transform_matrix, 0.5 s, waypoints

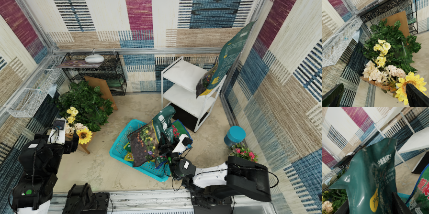R 234 -91 243, 97 22 14, 25 -70 -67, 52. L 213 351 349, 92 26 -28, 10 -87 -48, 94. Camera -105 -58 893, 62 -1 -78, -3 -100 -1
right matrix: 0.051 0.253 0.966 0.234 -0.678 -0.702 0.219 -0.091 0.733 -0.666 0.135 0.243; gripper: 0.052
left matrix: 0.375 0.102 0.921 0.213 -0.412 -0.872 0.264 0.351 0.830 -0.479 -0.285 0.349; gripper: 0.094

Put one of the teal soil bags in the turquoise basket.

right matrix: 0.065 0.237 0.969 0.235 -0.668 -0.712 0.219 -0.090 0.742 -0.661 0.112 0.232; gripper: 0.015
left matrix: 0.374 0.102 0.922 0.213 -0.411 -0.872 0.264 0.351 0.831 -0.478 -0.285 0.350
